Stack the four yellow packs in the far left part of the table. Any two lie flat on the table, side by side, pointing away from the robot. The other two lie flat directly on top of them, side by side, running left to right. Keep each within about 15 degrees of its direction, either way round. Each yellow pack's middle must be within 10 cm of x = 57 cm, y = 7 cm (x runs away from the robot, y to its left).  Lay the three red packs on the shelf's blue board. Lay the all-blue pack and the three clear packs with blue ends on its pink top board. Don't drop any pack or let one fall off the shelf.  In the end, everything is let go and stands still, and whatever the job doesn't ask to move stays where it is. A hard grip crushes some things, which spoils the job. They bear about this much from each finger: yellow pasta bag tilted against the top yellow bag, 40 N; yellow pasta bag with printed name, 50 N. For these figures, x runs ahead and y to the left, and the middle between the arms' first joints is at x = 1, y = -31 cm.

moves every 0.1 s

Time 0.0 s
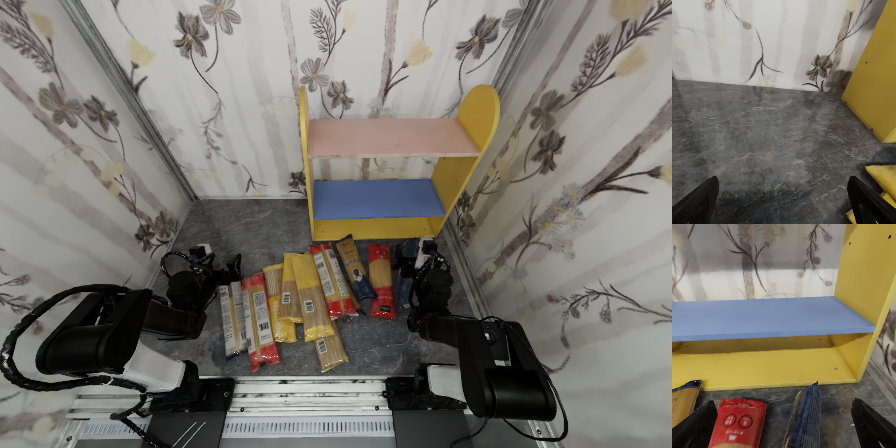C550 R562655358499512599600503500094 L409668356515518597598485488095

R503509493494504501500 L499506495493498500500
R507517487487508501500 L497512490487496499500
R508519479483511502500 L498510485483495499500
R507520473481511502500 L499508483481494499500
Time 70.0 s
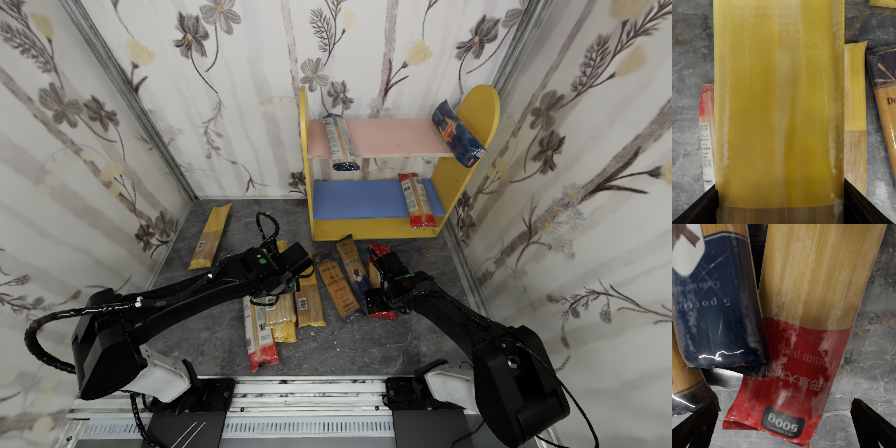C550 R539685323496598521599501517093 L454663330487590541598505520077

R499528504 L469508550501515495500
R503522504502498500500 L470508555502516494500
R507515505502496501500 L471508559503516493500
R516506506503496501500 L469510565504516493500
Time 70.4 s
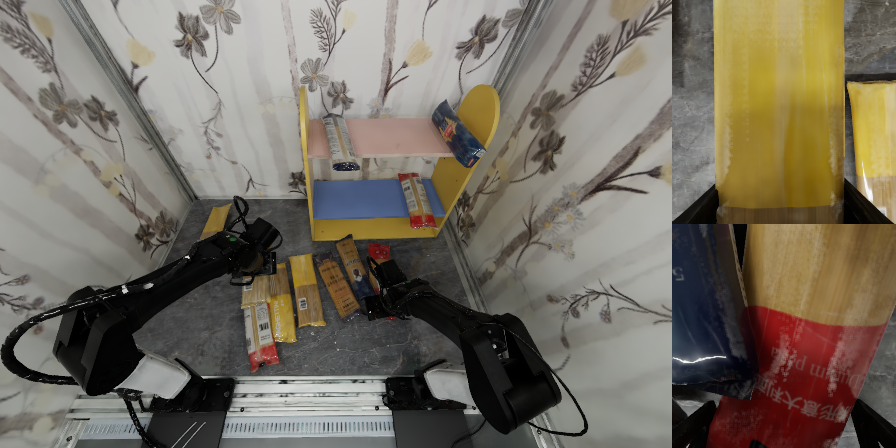C550 R541693321496598519598501518093 L436664344488591539599506515077

R525502505502495501500 L467514571504516493500
R532500502502496500500 L466519579504516493500
R534497501502496500500 L465518587505516492500
R528496501502498499500 L465514591508515492500
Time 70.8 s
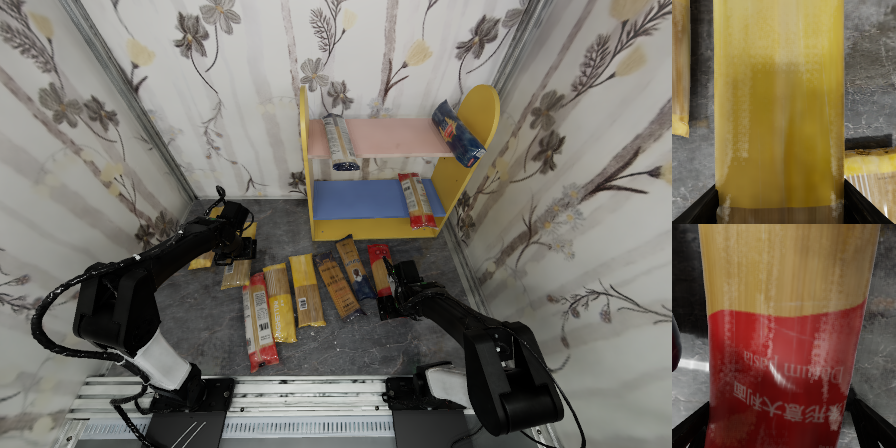C550 R551694321495598520599502516094 L417672361490594532599507510077

R523496501501499499500 L465512592509515492500
R510494499500500499500 L468512590511513492500
R500491497 L470513587512511493500
R496477499 L480521575513509493500
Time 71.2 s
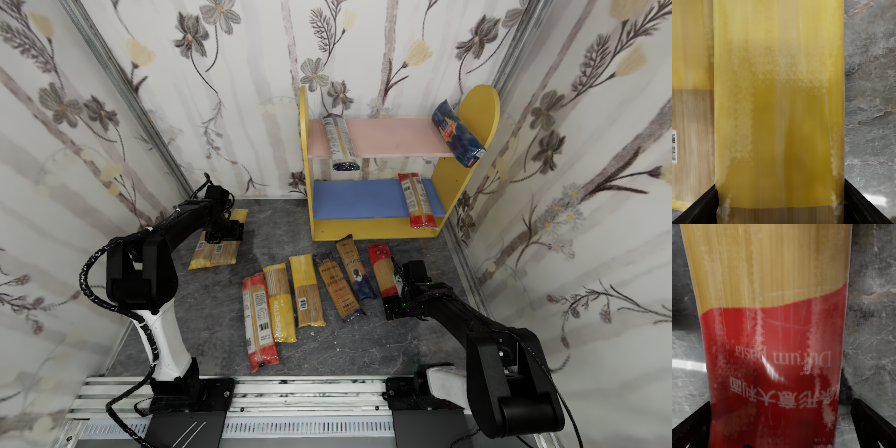C550 R554693321496598520599501515094 L401678383492594533600506507077

R496465501501499500500 L489527567514507493500
R496459514509499502500 L500532553512506493500
R495461522517499504500 L505533546512505493500
R493469528527498506500 L508524538512505493500
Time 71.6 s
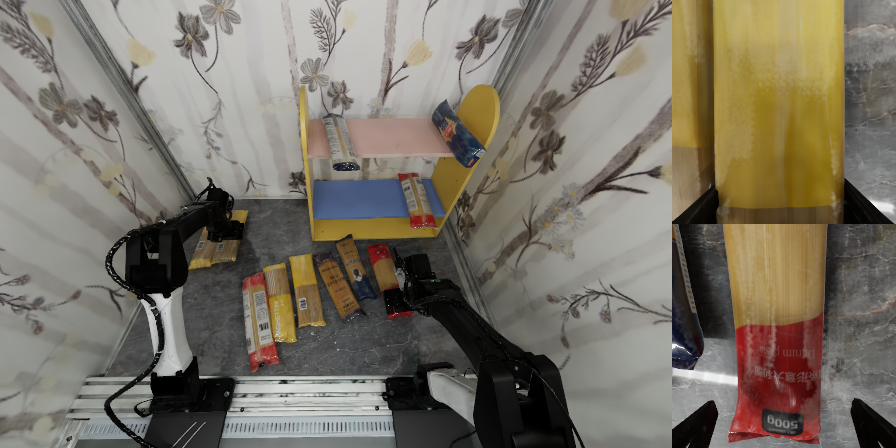C550 R553682325495595530599500516094 L397690391493594532600506505077

R492473536536498507500 L508515533512505493500
R492478537538498508500 L508507529511504493500
R493478539539498508500 L508506525510504493500
R494477536532499506500 L508505523509504493514
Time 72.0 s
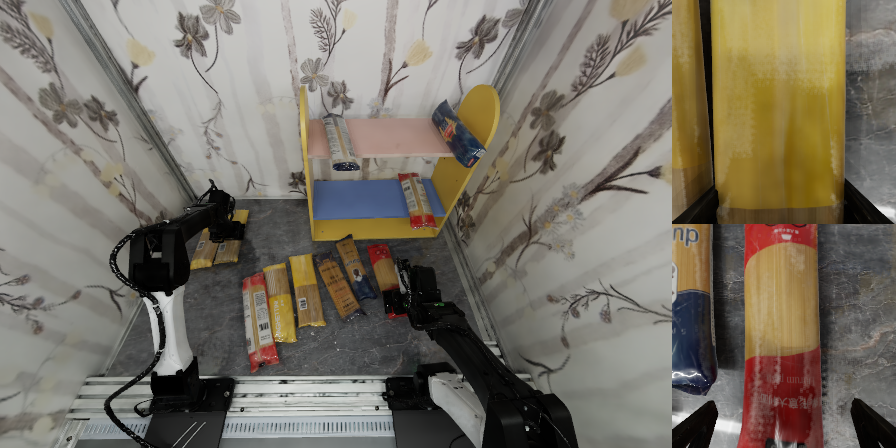C550 R551682329489583555598501518094 L397691393493594534600506505079

R496477531526499505500 L508505523509504493510
R498477525519500503500 L508505522509504493506
R499480519513500503500 L507509518507504494500
R500483514510500502500 L508507511504504494500
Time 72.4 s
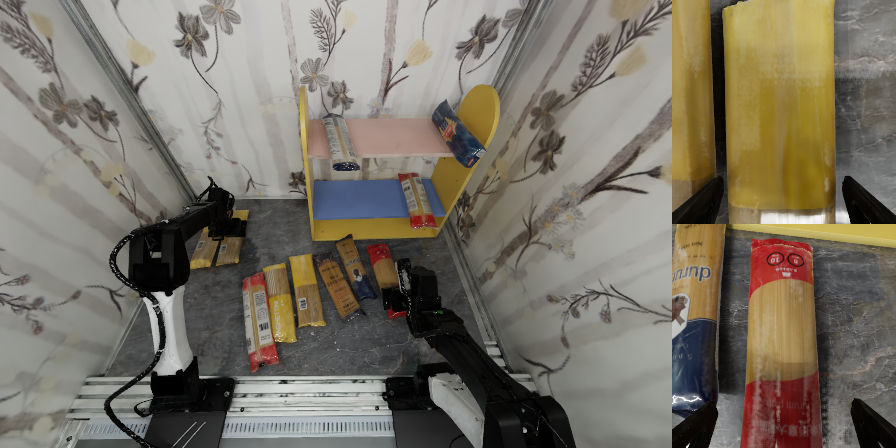C550 R551680333488575565598500518094 L397689396494592539600505505087

R500486512508500502500 L508501508502504494500
R500487510507500502500 L508491504501503495500
R500488509507500502500 L507481503500503495500
R500489509506500501500 L507472497500502495500
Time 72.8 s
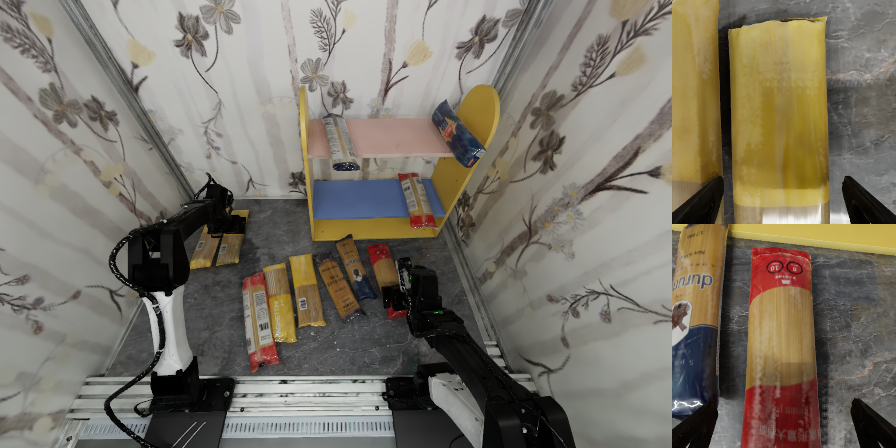C550 R551679335487573567598501518094 L397686398495591540600504504087

R500490508505500501500 L507464493500502496500
R499492506504500501500 L507466493501502496500
R500494504 L506466496503502496500
R500496502 L506475500503502496500
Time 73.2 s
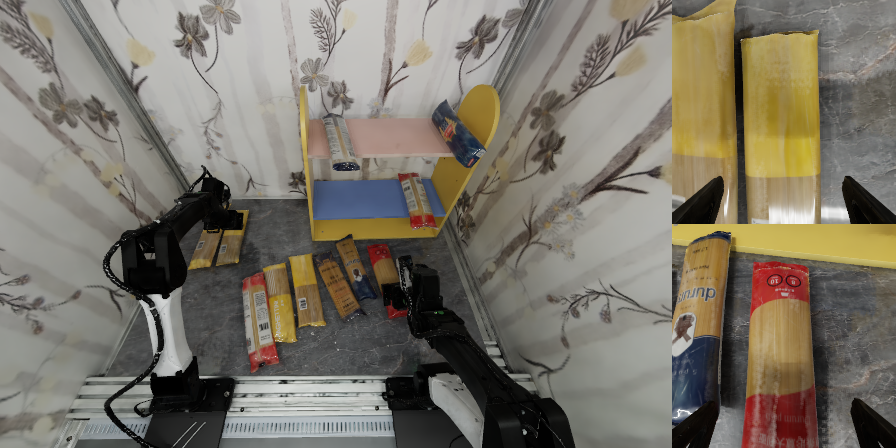C550 R550677336487570570598501518094 L397678396495592539600503504087

R500498501 L506485500502502496500
L506491500502502496500
L507493500502502496500
L506493501502502496500
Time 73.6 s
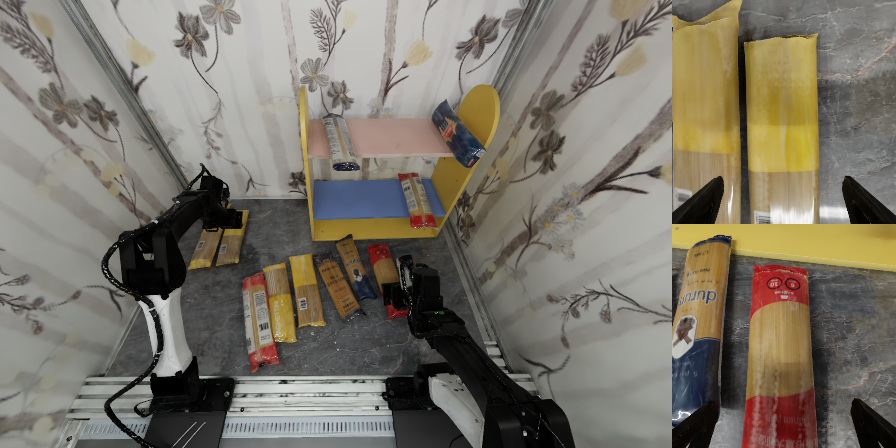C550 R550677336486570570598501518094 L397677396496592539600503504087

L506493501502502496500
L506493501502502497500
L504494501502502498500
L502496501
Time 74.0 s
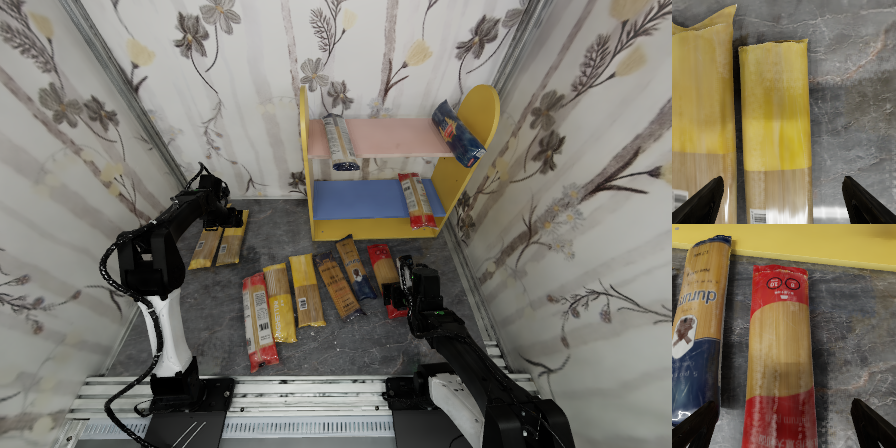C550 R550677336486570570598501518094 L399675396499591541600500503087

hold
L500503500
L500504500
L500504500
L500504500
L500503500
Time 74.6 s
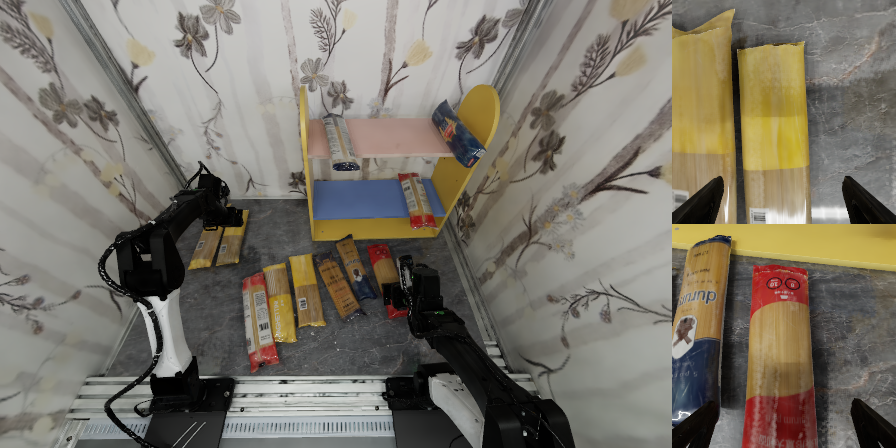C550 R550677336486570570598501518094 L399674396499591541600500502087

L500503500
L500502501
hold
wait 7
R500505503501500500500 L506501495500497499500
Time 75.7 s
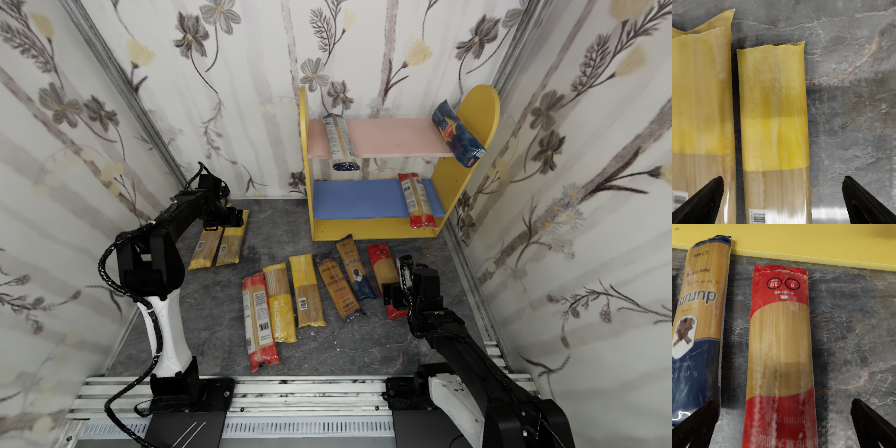C550 R550677336486570570598501518094 L399675396499591541600500502087

R499510506503500500500 L511499490500495498500
R499521507503500500500 L529495475499492497507
R499529505503500500500 L545485465500490497507
R499533503503500500500 L561475457501490497500
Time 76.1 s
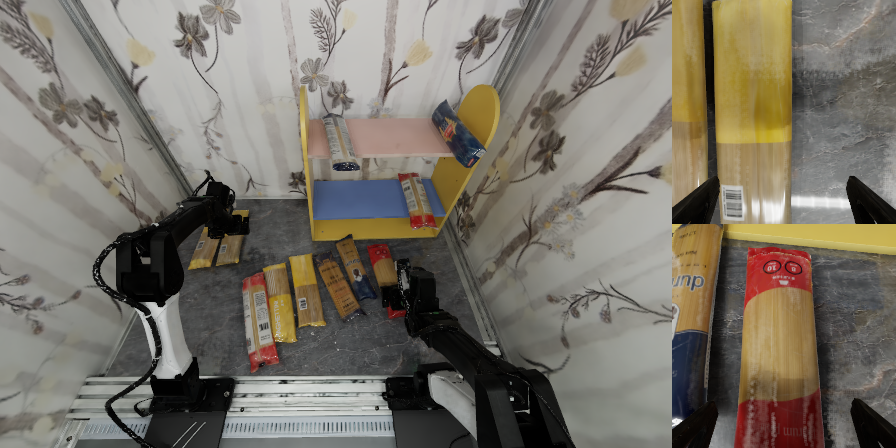C550 R551685337487572568598501518094 L408677387500593536600498507094

R499530504504499500500 L567472454502489496500
R498520505505499500500 L565478452502488496500
R498512505506499501500 L562487449500487496500
R498504506506499501500 L559494449499486497500
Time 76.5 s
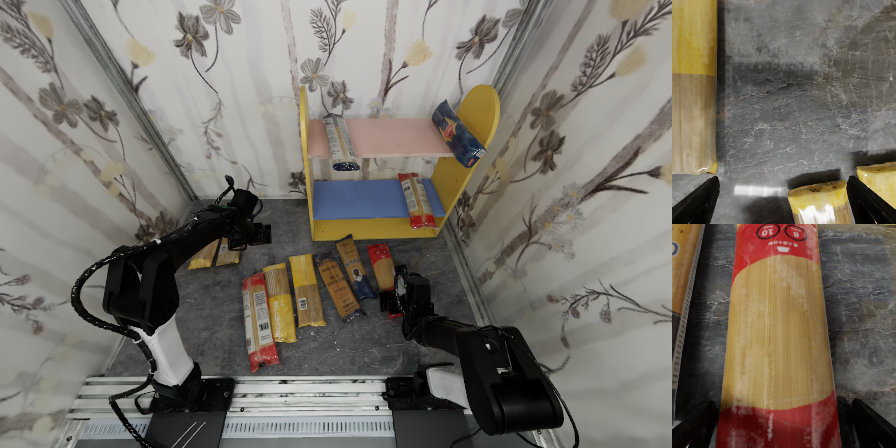C550 R551693338487571570598501518094 L432671371502593537599493511094

R499508499 L559496450498486497500
R500510495 L557499449498487497500
R500511492 L554502448497487497500
R499511491497500500500 L550505447496487498500
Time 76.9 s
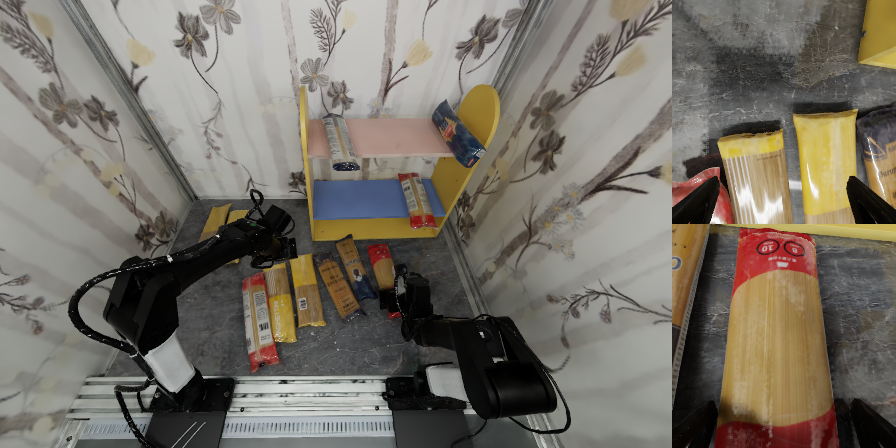C550 R550693339487568572598500518094 L455671355505593536598489516094

R499511490496499500500 L549507448496488499500
R500511489495500499460 L541507454497490500500
R500512489495500499460 L534508459497492501500
R503513489495501498460 L518509471497494503500
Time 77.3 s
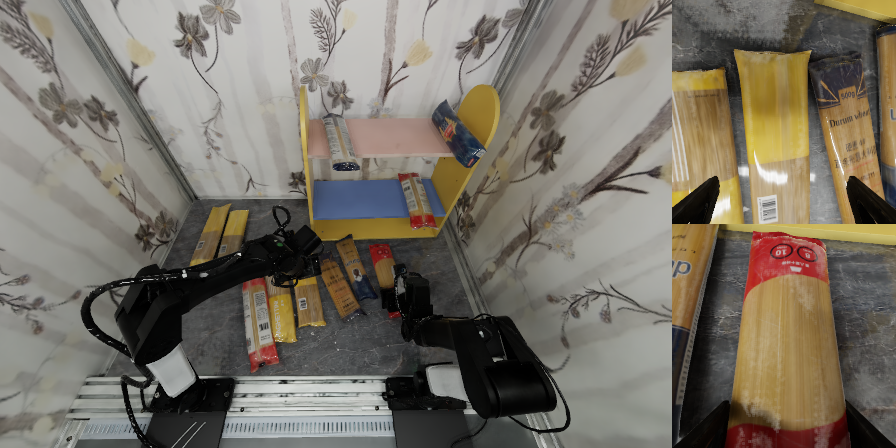C550 R549692340485567573598502519073 L472671342508593535597485518094

R504513489495501498460 L508509480497496504500
R503512489495501498460 L498509489497497505500
R503514489493500498460 L493509494497498506500
R501516487492499498460 L492509495497498506500
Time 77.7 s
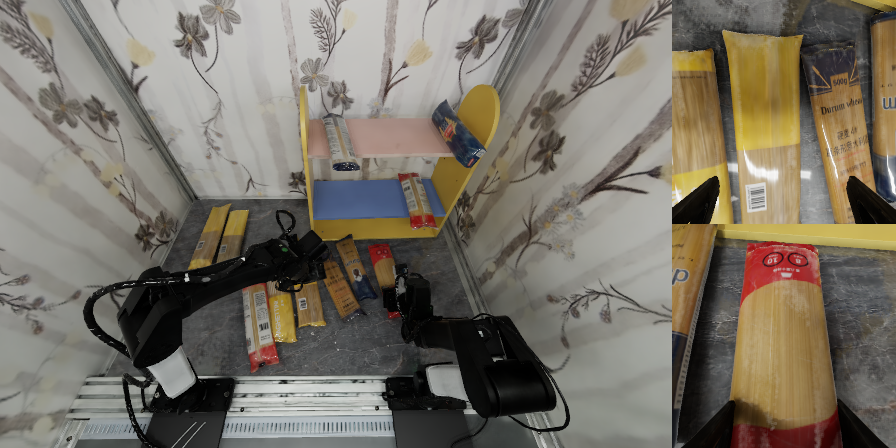C550 R550692340486565575598502517066 L476671339509593535597484520094

R501518485490498498460 L492509495498498506500
R502513483489498497460 L492509496498498506500
R503507481488498497490 L492509496498498506500
R503497481488497497490 L493508496498499506500
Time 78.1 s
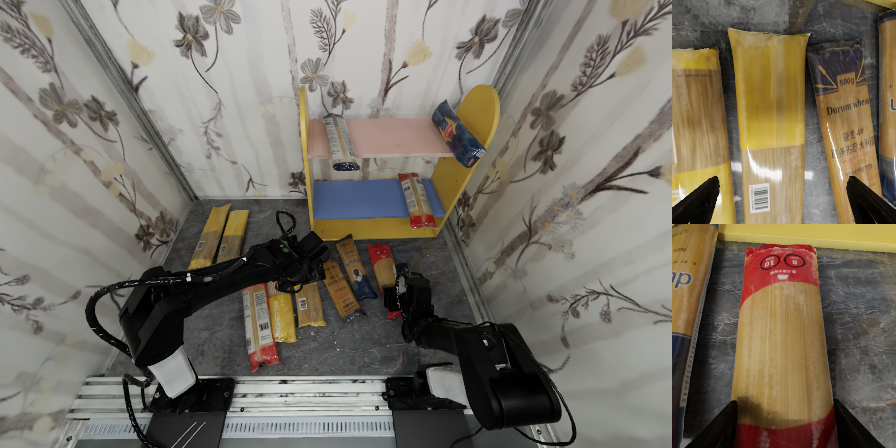C550 R550690339486566574599502517061 L474673338506594534597486521094

R504491480488497497460 L495505497498499504500
R504481484490497497460 L497501498
R502472488493497498460
R501459494497497498460 L501498501
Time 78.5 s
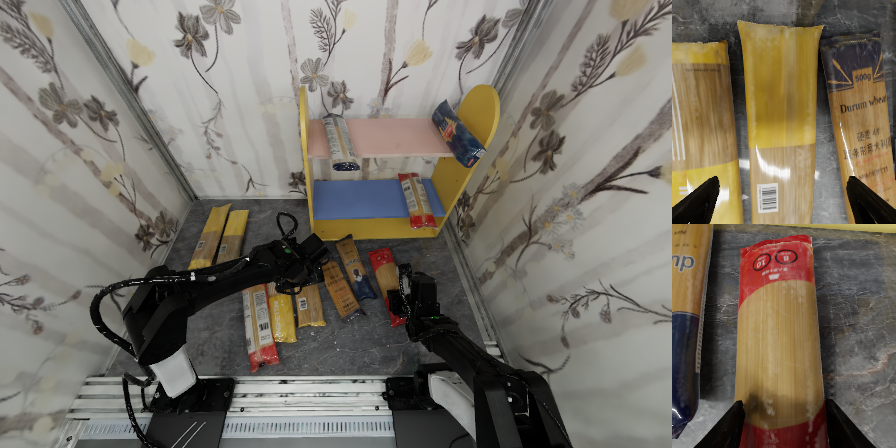C550 R552686333487574566599503516054 L473674337502595532597490522094

R500447499502497499460 L502498502
R502433505506498499460 L502497502
R507437499503501498472 L502498502
R509437496501506498485 L502498501
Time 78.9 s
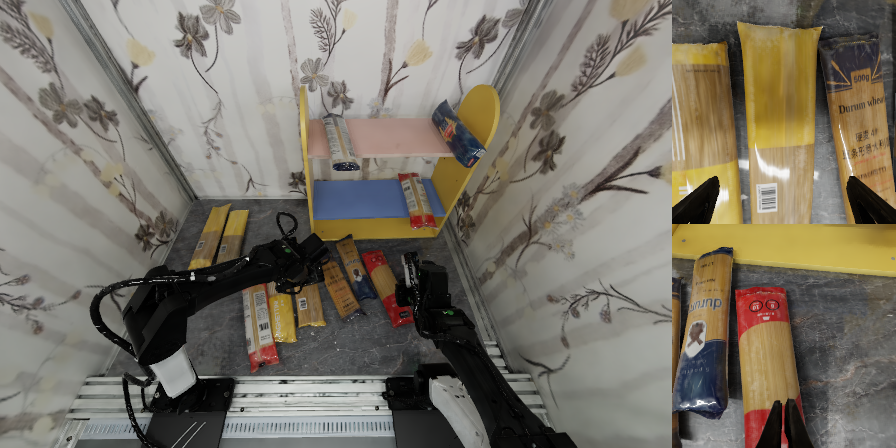C550 R552668334487571569599502516001 L473674337503594533597490522094

R510428497503511498500
R500500500500500500500 L500500500
R500500500500500500500
R499513497
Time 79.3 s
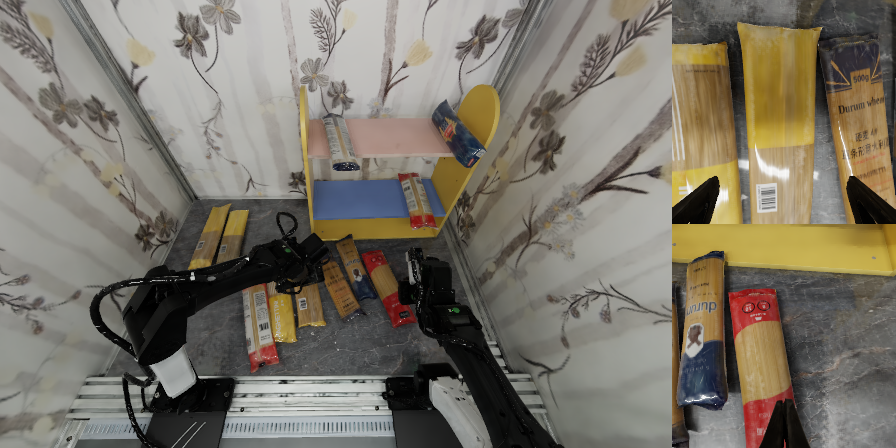C550 R554667332492575566599501512000 L473674337503594533597490522094

R498483505504499500500
R498471511510498501500
R498472511509498501500
R498473511509498501500
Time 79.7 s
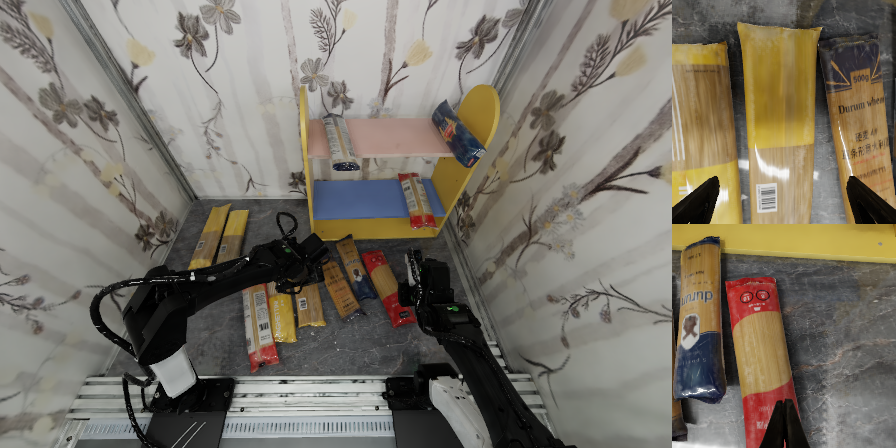C550 R554667332492576565599501511000 L473674337503594533597490522094

R497474511509498501500
R498478509508499501500
R498486506505499500500
R499493504503499500500
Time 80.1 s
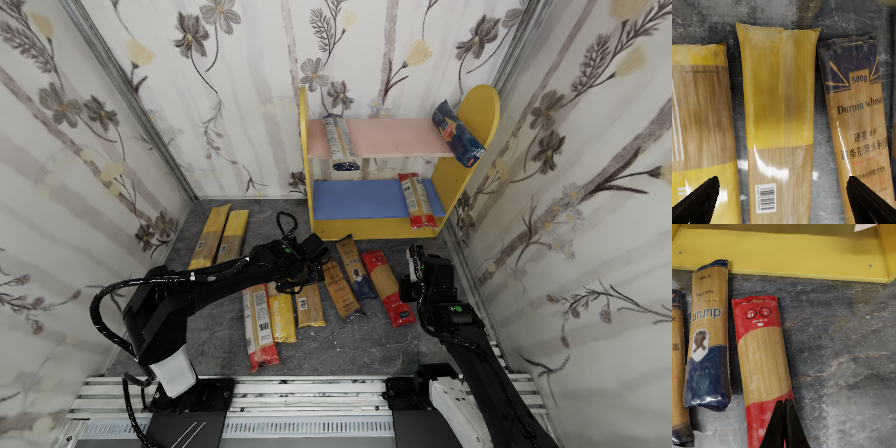C550 R554662334491572569599501512000 L474674338503594533597489522094

R499497503
R499498502
hold
hold
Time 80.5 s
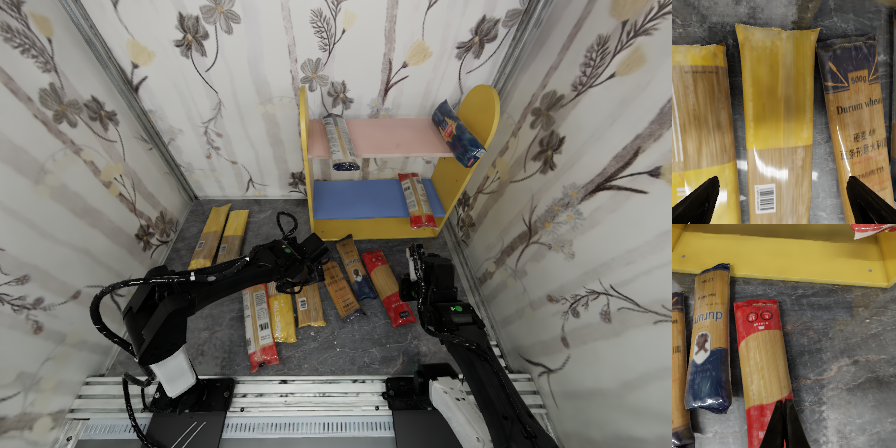C550 R554661334491571570599501513000 L474674338503594533597489522094

hold
hold
hold
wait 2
R494507500502494500540
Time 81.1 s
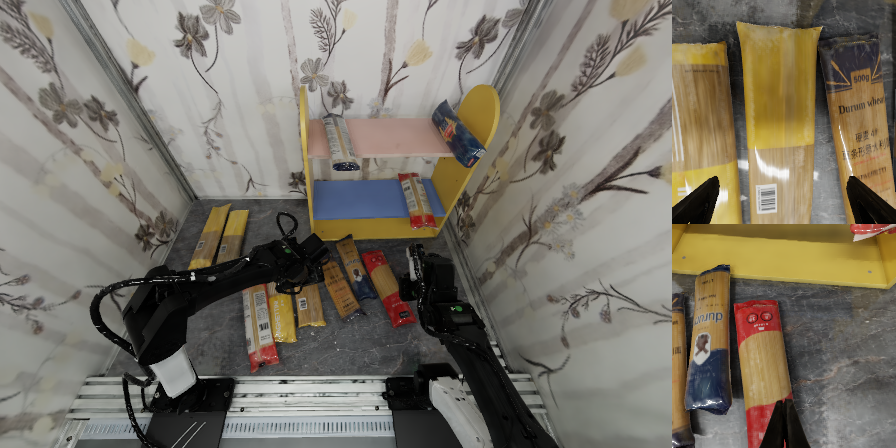C550 R553661334490571570599500513006 L473674337503594533597490522094

R487512500504488501540
R483529496504484501540
R483543492503482500540
R489541491502487500540
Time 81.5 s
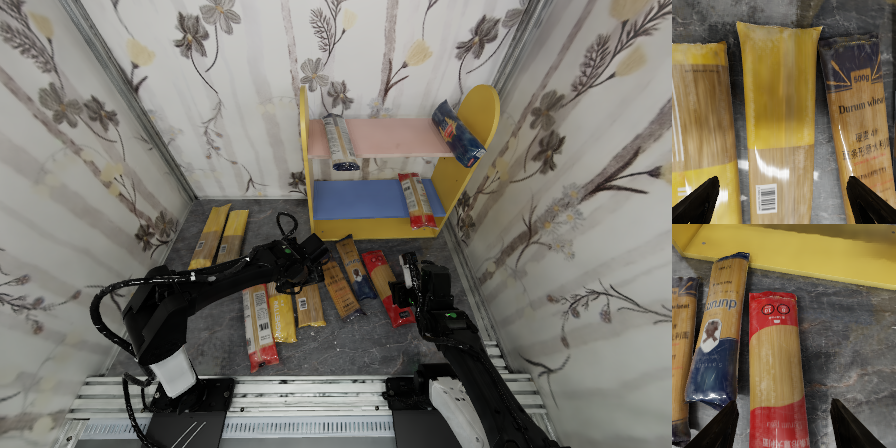C550 R550670333481569570597501526072 L473674337503594533597490522094

R494531494501492500530
R497515499502496500513
R498507500501498500505
R499506498
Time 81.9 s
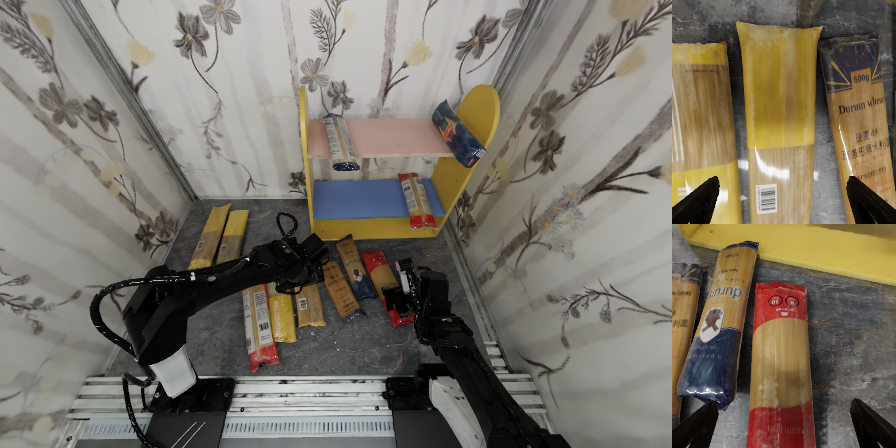C550 R549674333478568570595500530093 L473674337503594533597490522094

R499508497
R499509496
R499509495
R499509495
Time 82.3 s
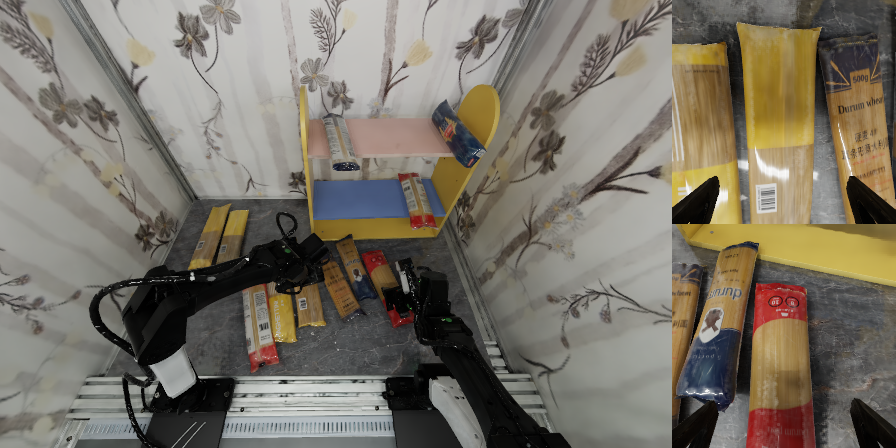C550 R549674333478567570595500530093 L473674337503594533597489522094

R499507496
R500504497
R500502499
hold
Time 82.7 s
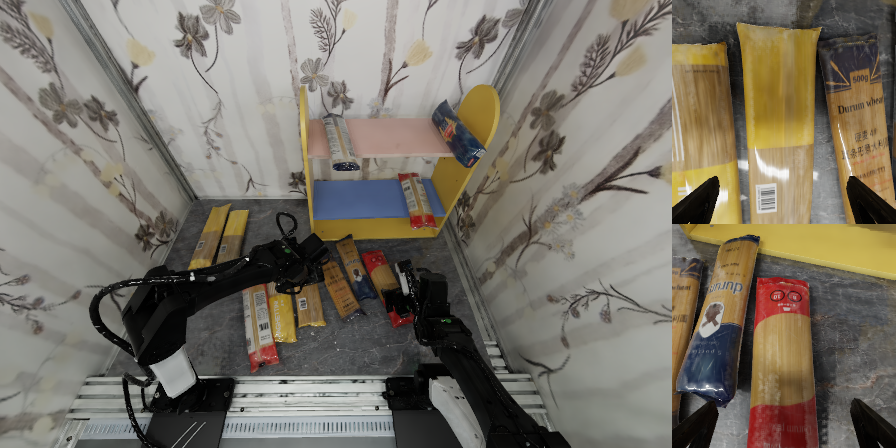C550 R549675332477568569595501531093 L473674337503594533597489522094

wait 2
R501507500501500500500 L500509500499499505500
R501513500 L499518500499497510500
R501523500 L501524499498498512500
R501525502 L503529499497498513500
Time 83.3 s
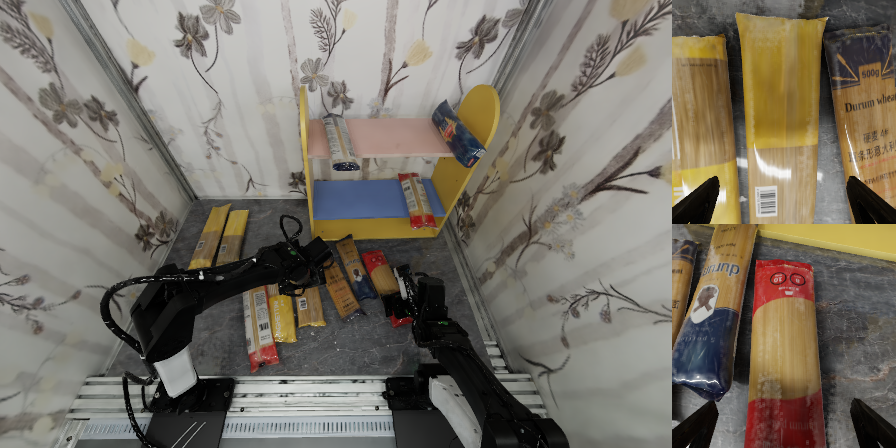C550 R549682330477571567595501531093 L474677336498595531597495522094

R501527505504500500500 L502521501498499510500
R501526508505500500500 L502511503500499506500
R500518509506500500500 L501512505501499504500
R500509511507500500500 L501518506502499503500
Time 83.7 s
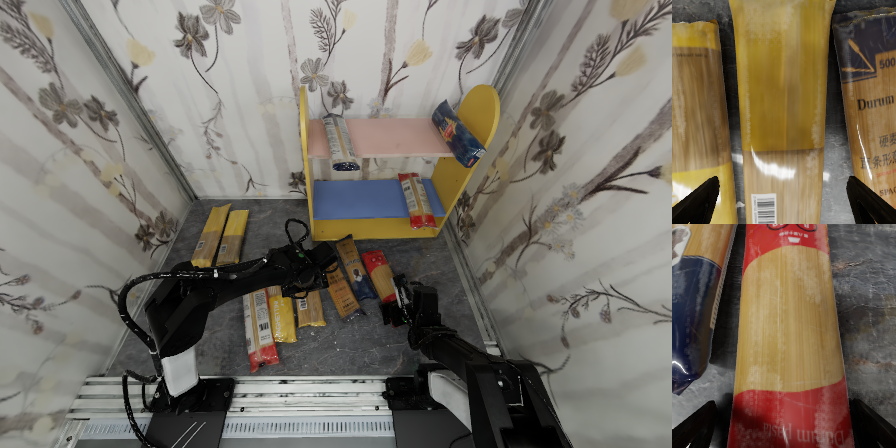C550 R549694329477572565595501531093 L475681336495595530597498523094

R500503509506501500500 L501528505501499503500
R500506503 L500538504501499504500
R500507499 L497540501500499505500
R501507496498501500500 L497535501500499505500
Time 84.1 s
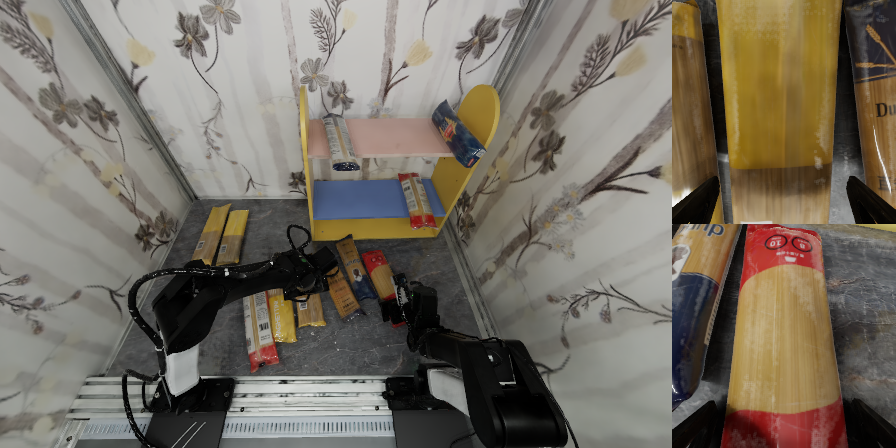C550 R549694332477568570595500532093 L475688336494595529597499523094

R502508495496501500500 L498526502501499504500
R502508493496501500500 L499520503501499503500
R501508493496501500500 L497517502501499504500
R500508493495501500500 L496515501500500504500
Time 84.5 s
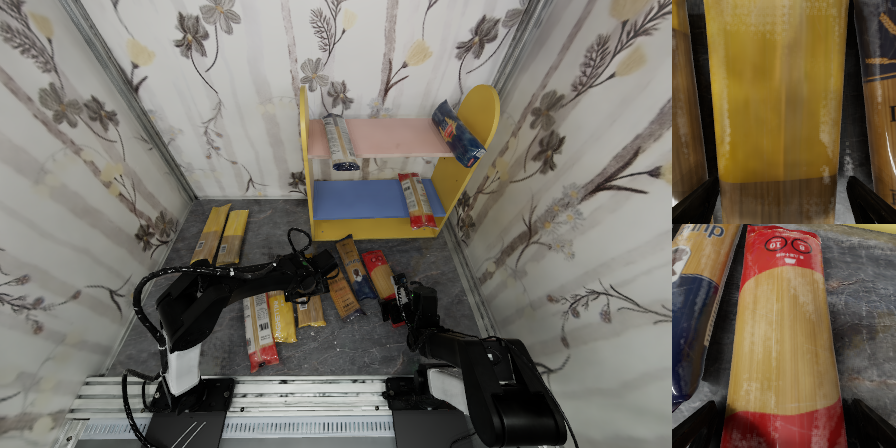C550 R549694332477567570595499532093 L475691336495595530597498523094

R501508493495501500500 L496514501500500504500
R501508494496501500500 L496514501500500504500
R501508494496501500500 L496513501500500505500
R501508494496501500500 L496513501500499505500
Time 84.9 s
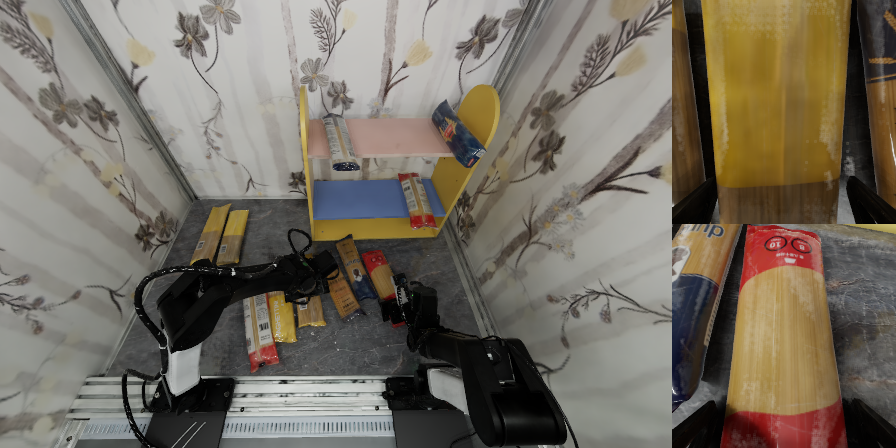C550 R549694332477567570595500532093 L475692336494595530597499523094

R501507494496501500500 L496511500500500504500
R501507494496501500500 L498506500
R501507494496501500500 L499502500
R501507494496501500500 L498503500
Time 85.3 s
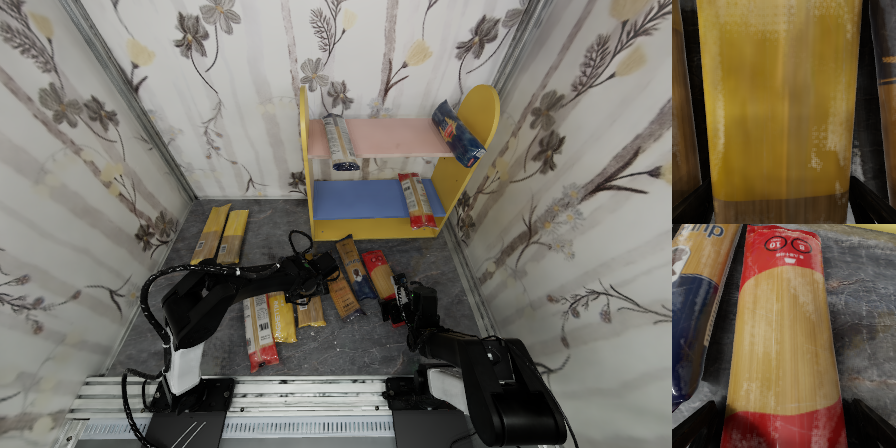C550 R549694332477567570595500532093 L475693337492595531597501523094

R501507494496501500500 L498503499
R501507494496501500500 L498502499
R501507494496501500500 L498502499
R501507494496501500500 L498502499
R501507494496501500460 L499502499499500501494
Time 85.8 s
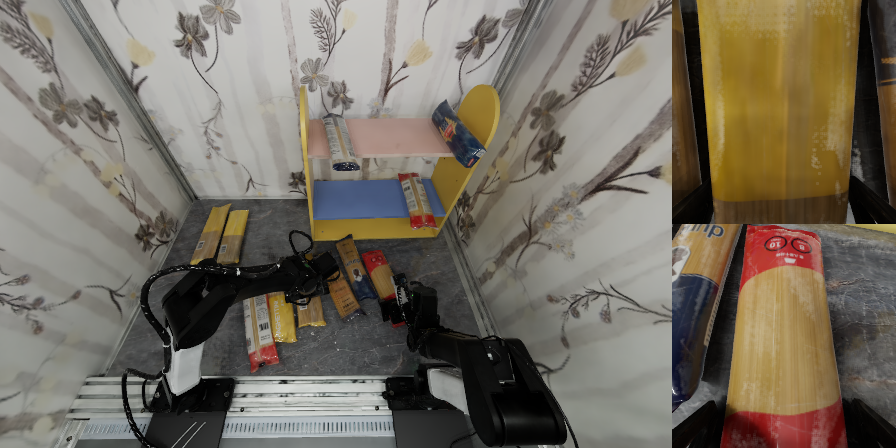C550 R549694332477567570595500532085 L475693337492595531597500523093

R501507494496501500460 L499502499499500501494
R501508493496501500460 L498502498499500501489
R502508494496501499460 L498502498498500501489
R502508494496501499460 L498502498498500501489
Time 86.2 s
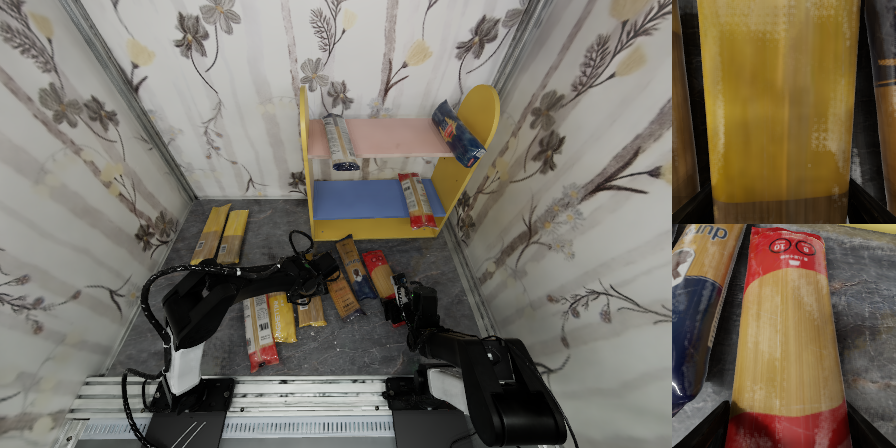C550 R549694332476567570595500532073 L475694337492595532597500523085

R502508494496501499460 L499502499499500501489
R502508494496501499490 L499502498499500501489
R502508494496501499490 L499502498499500501494
R502508494496501499490 L498502499499500501494
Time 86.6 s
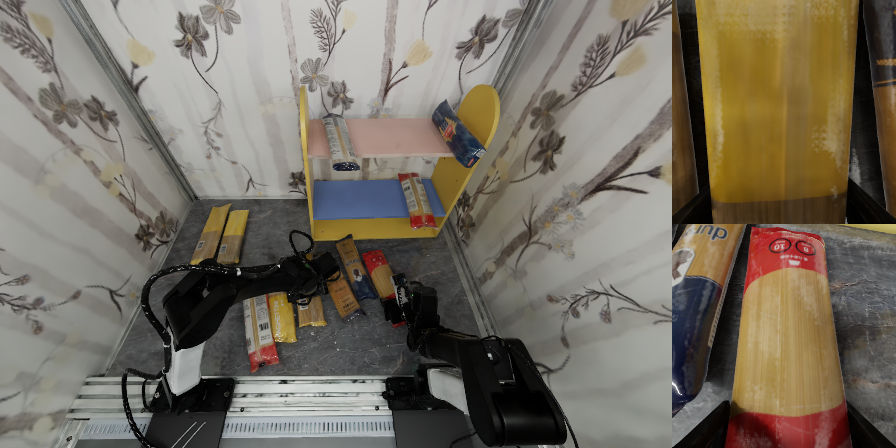C550 R549694332476567570595500532073 L475694337492595532597500523084

R502508494496501499490 L498502499499500501494
R503508494496501499490 L498502499499500501504
R503508494496502499490 L497502497498500501500
R502508494496501499490 L495502496497500502500
R502508494496501499490 L491494493496500504500
R502508494496501499490 L487487489494500506500
R503501494496501499490 L486467487494500507500
R503494494496501500490 L486449487494500506500
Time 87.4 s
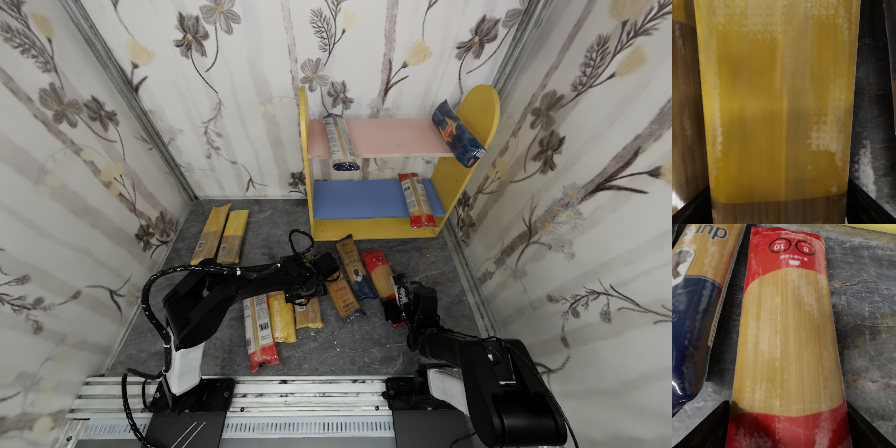C550 R549694331476568570595500532073 L473692335487595527597506523084

R504485494496500500490 L494434494497500502500
R504476498 L502423502502500498500
R503466502 L508427508506500494500
R501457505 L513433512509500490500
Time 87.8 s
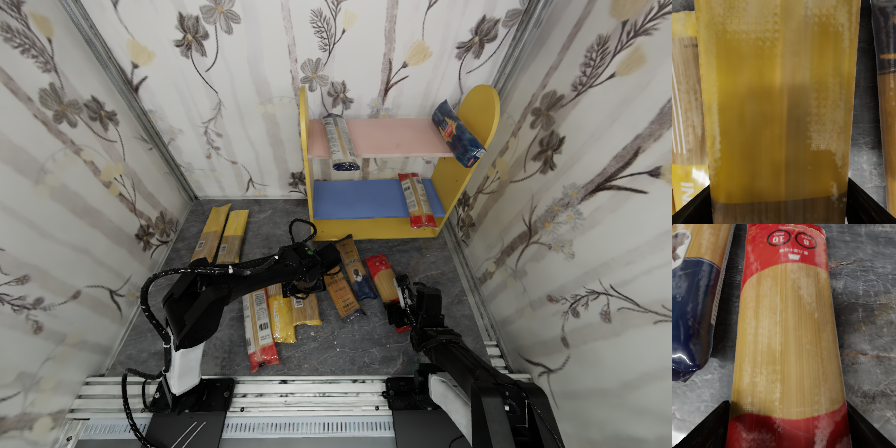C550 R551691326478574563595503530073 L472682334482596522597512523084

R500447508505498500490 L511445511509500489500
R500437512508498500490 L510454510509500490500
R501425516512498500490 L509458509509500490500
R503414520515499500490 L510459509509500490500
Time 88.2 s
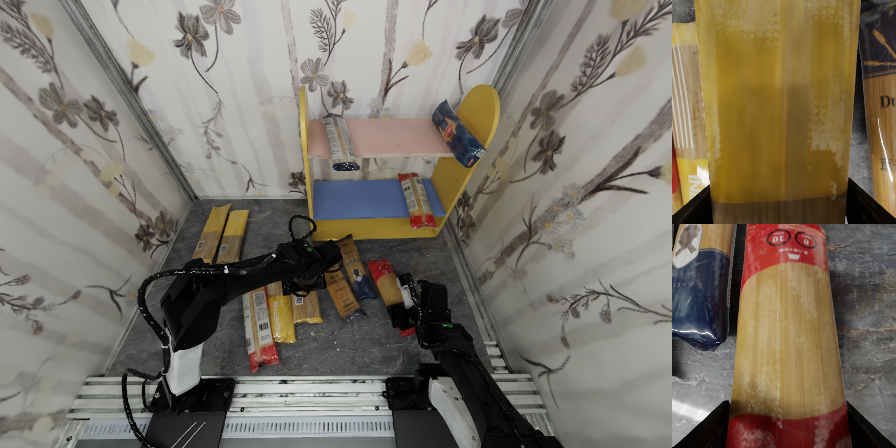C550 R552684321479581555596506528073 L473680335483596523597512523084

R507402525519504500490 L510459510509500490500
R509394528520508499490 L510459510509500490500
R508396534524515498490 L510459510509500490500
R505400540527522498490 L510459509509500490500
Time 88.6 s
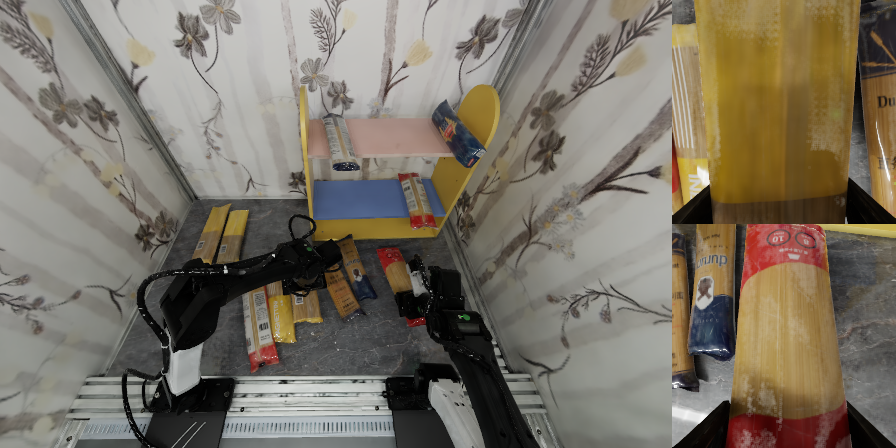C550 R554666323487581557598502519073 L473678335484596524597510523084

R496411543530521500490 L509461509509500491500
R490415545532521502490 L507468507507500492500
R485423544531514505490 L504480505505500495500
R480427542530508506490 L501493502
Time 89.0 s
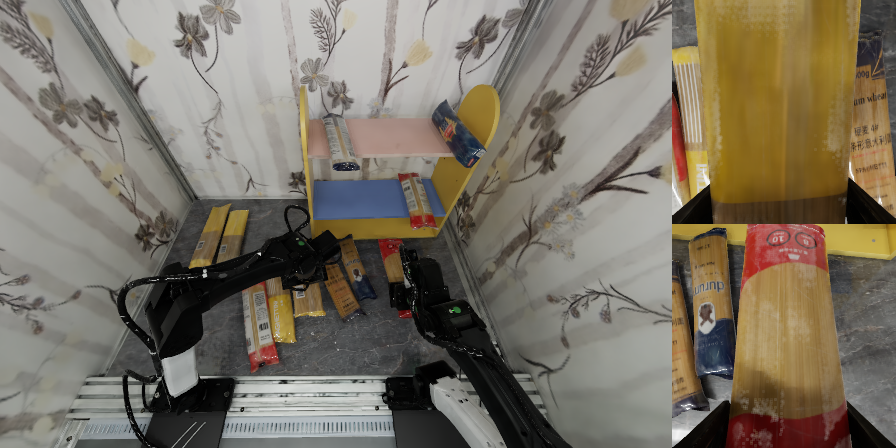C550 R550661326498580560599495509073 L475669336491595530597502524084

R484429540530505508490
R489429539530504508490 L500503501
R493429538530504508490 L500503501
R493428538530504508490 L500503501
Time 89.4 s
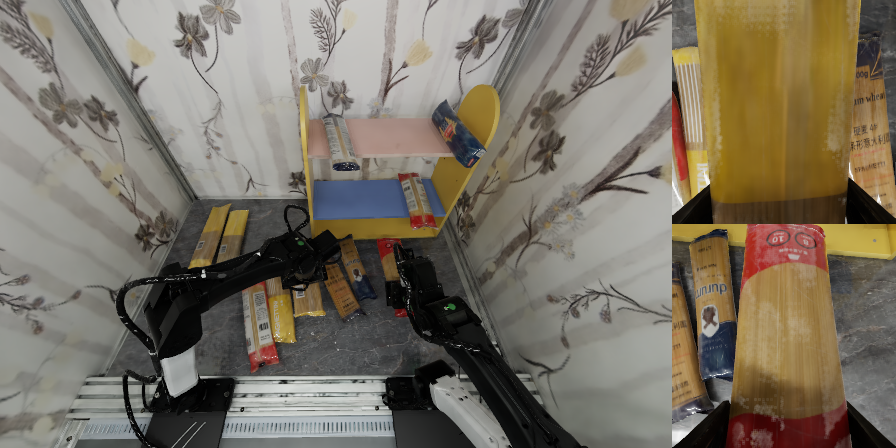C550 R548660326499580560600495508073 L475669336491595530597501524084

R493429537530503508490 L500503501
R492430537530503508490 L500503501
R492435535529502507490 L500503501
R492444530526501507490 L500503501
